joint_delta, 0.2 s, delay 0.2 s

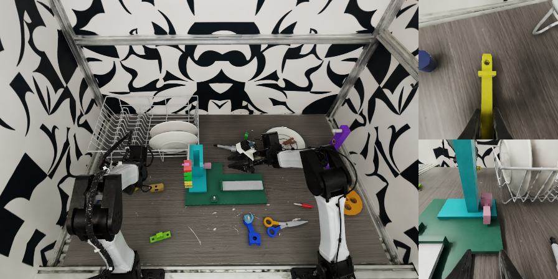R joints 15 131 77 7 -70 -45, 419 -32 62, -1 96 -26, 100 1 0, 31. L joints 2 99 51 -20 -32 -67, 343 399 32, 28 53 -80, 94 -32 12, 12. Camera -125 73 887, 63 -2 -78, -1 -100 1

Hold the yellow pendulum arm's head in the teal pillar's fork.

R500500500500500500501 L499518493526502499488
